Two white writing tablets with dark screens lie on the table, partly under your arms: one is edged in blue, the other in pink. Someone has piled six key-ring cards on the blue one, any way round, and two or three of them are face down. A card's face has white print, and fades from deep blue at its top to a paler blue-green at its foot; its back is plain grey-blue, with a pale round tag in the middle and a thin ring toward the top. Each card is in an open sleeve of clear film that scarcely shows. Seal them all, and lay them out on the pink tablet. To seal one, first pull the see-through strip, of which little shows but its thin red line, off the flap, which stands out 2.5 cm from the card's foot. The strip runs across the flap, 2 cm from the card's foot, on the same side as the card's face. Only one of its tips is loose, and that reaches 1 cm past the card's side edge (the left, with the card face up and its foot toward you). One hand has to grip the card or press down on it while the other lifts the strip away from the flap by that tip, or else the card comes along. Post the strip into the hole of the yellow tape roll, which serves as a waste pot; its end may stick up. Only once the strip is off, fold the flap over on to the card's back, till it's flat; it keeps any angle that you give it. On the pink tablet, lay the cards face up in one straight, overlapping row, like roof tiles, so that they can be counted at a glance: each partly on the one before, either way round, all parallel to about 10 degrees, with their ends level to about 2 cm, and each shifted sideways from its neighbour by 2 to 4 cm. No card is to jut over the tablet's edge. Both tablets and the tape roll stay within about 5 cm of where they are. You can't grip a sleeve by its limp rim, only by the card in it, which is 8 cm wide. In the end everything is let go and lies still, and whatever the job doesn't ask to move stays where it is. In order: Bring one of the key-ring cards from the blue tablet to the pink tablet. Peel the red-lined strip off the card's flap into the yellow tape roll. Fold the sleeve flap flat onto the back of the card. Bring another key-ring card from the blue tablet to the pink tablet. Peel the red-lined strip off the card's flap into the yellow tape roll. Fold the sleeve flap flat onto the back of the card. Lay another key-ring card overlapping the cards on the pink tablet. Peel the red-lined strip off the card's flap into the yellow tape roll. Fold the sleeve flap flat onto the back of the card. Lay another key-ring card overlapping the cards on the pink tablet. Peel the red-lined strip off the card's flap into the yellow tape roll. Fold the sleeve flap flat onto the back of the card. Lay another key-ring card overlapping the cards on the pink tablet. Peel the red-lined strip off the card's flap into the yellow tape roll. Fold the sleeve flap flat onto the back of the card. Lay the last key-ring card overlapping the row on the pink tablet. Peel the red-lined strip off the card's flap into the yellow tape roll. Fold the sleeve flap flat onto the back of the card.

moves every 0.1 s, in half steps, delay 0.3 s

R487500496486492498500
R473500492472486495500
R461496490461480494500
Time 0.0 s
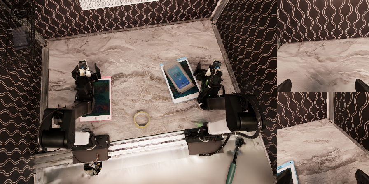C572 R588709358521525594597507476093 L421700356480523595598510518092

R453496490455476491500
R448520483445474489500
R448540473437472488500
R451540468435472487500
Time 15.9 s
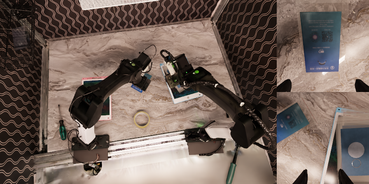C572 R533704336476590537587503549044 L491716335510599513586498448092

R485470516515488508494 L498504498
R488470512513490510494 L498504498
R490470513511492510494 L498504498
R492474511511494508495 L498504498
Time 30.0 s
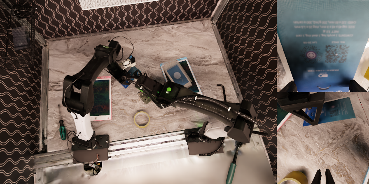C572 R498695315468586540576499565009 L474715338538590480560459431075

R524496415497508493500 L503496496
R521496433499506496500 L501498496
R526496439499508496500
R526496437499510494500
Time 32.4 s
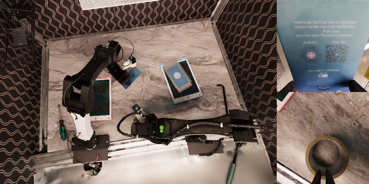C572 R496710281470589535578501563008 L474714337539589478558457430075

R511510506503498494500
R513510506503500494500
R511508506
R507504505
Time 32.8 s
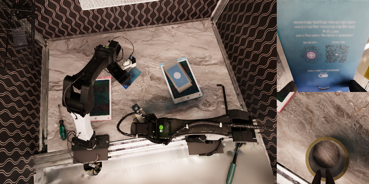C572 R496710281470589535578501563008 L475714337539589478558457430075

R505502505
R503500505
R504500503
hold
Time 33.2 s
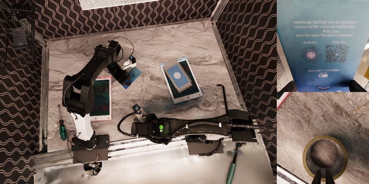C572 R497711281471589535577500563008 L475714337539589478558458430075

hold
hold
hold
hold
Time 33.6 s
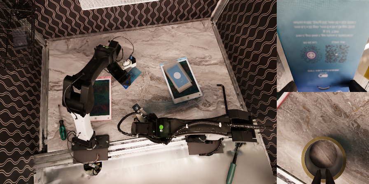C572 R497711282472589536578499563008 L475714337539589478558458430075

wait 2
R501492529504498499500
R505486558509496497500
R508480576511496498500
R505472580512492500511
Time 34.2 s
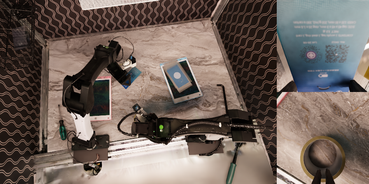C572 R498711282472589536578498563008 L475714337539589478558458430075

R499464579512488502511
R494458576513486504506
R489454577513486506507
R483448578513484508507
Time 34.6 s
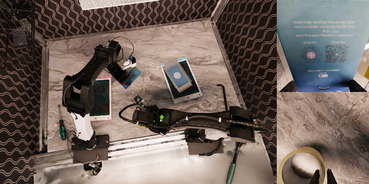C572 R501711294478589540578492562016 L475714337539589478558458430075

R479444578515486510500
R477444579515484510500
R477446579513484510500
R477450579513484510500
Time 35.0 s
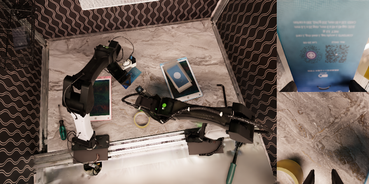C572 R504709307481587544576485563025 L475714337539589478558458430075

R477452581513484508500
R477460579513484506500
R476462575511484506500
R473464554509486510500
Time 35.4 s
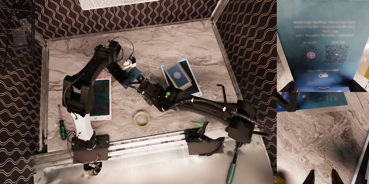C572 R506704321480585549575481564025 L475714337539589478558458430075

R472464546509486510500
R471466540509486510500
R473468540508488511500
R474468538508490511500
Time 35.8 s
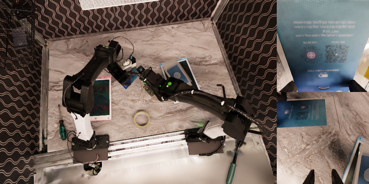C572 R507702331480583552572477565025 L475714337539589478558458430075

R472468532506492511500
R471468530506492511500
R471470528506492513500
R476472524506492511500
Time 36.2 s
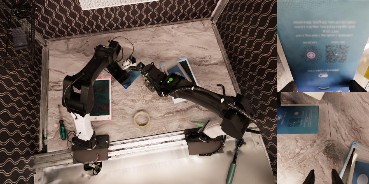C572 R507701336480582553570475567025 L475714337539589478558458430075

R474472524506492511500
R472470524506494513500
R470472520506494513500
R471474514504494513500
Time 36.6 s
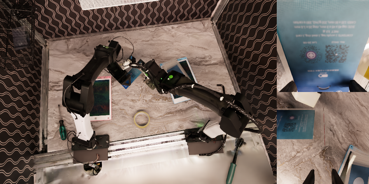C572 R508700339479582554569473567025 L475714337539589478558458430075

R472474512504494513500
R472474510504496513500
R474474510504496513500
R474476510504496513500
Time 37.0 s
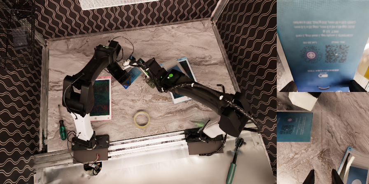C572 R507699341479581554568473568025 L475714337539589478558458430075

R476478508504496513500
R485486506503498509500
R491494503
R498496502
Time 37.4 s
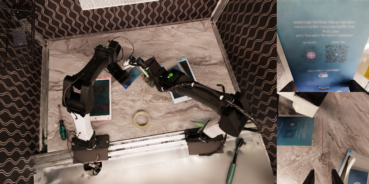C572 R505698342476580555569474568025 L474714337539589478558458430075

hold
hold
hold
R498514510
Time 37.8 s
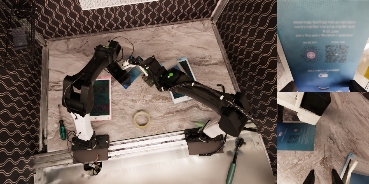C572 R504696342473579555569475568025 L474714337539589478558458430075

R495522517
R492530523
R491528521
R491520517
R492514515
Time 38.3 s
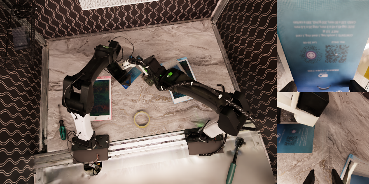C572 R504698344474579555569476568025 L474714337539589478558458430075

R492512513
R492514511
R492514511
R494512509
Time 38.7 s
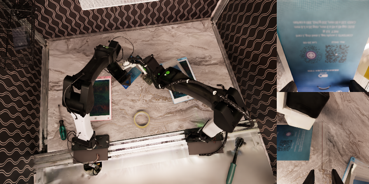C572 R503702347474579555569476568025 L474714337539589478558458430075

R495508507
R497504504
hold
hold
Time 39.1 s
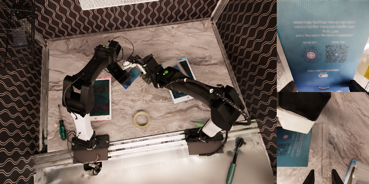C572 R502704348474579555569476568025 L474714337539589478558458430075

hold
hold
R500502500500500500495
R500502500500500500495
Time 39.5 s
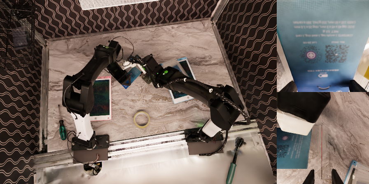C572 R502704349473579555569476568025 L474714337539589478558458430075

R500502498500500500490
R500504498500500500490
R500504498498500500491
R502504498498500500494
R502504498
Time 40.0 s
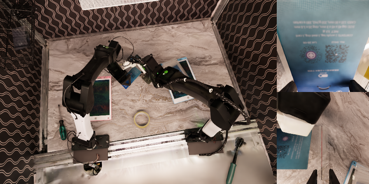C572 R501704349473579556569476568016 L474714337539589478558458430075

R502504498
R502504498
R502504498
R502504498
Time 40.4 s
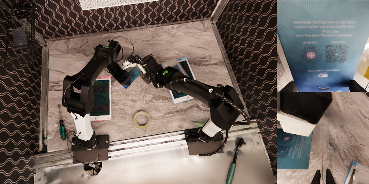C572 R501704349473579555569476568010 L475714337539589479558458430075

R502504498
R502504498
R502504498
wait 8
R499492506
R494482511
R491472519
R488464522
R488464522
R493468519508502503500
R500478514506502503500
R500478512506502501500
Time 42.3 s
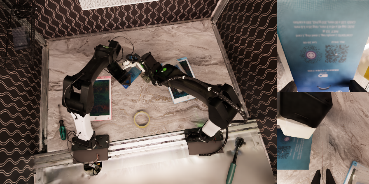C572 R500703349474581553568477569010 L474714337539590479559458431075

R500478512506502501500
R500478512506502501500
R500478514508502503500
R500482512508502503500
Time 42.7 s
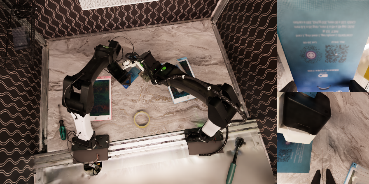C572 R500702350474581553568477569010 L475714337539589479558458431075

R500484512506502501500 L496504499
R500484512506502501500 L496504499
R500484510506502503500 L496504499
R501490508 L494504499
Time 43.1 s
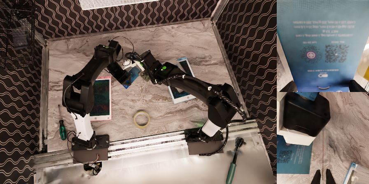C572 R500701350474581553568477569010 L475714337540589478558457431075

R499492506 L494504499
R499492506 L494504497
R499492506 L494504497
R499492506 L494504497
R499492506 L494504497
R499494504 L494504497
R499494504 L494504497
R501494504 L494504497
R501494504 L494504497
R501494504 L494504497
R502496502 L497504495
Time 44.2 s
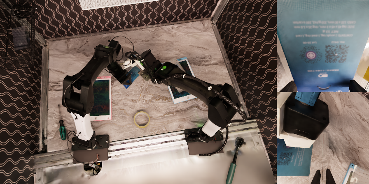C572 R499700351473580554569477569010 L476714337541589479557457430075

R502496502 L497504495
R502496502 L497504495
R502496502 L497504495
R504498501 L497502495
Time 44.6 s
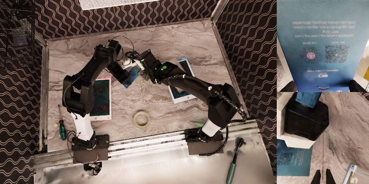C572 R499700351473580554569477569010 L475714338541589479557457430075

R502498500 L497502495
R502498500 L497502493
L497502493
L497502493
L497502493
R495488505511498508500 L497502493
R487480508519494517500 L497502493
R487478508519494517500 L499502494
R487476508514496512500 L499502494
R486476510511498510500 L499502494
R489478508507498507500 L499502494
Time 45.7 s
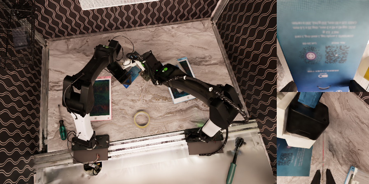C572 R499700351470577557569476569010 L475714338540589480557458430075

R491480507507500507500 L499502494
R491480507505500507500 L499502494
R493482505505500505500 L499502494
R493484505505500505500 L499502494
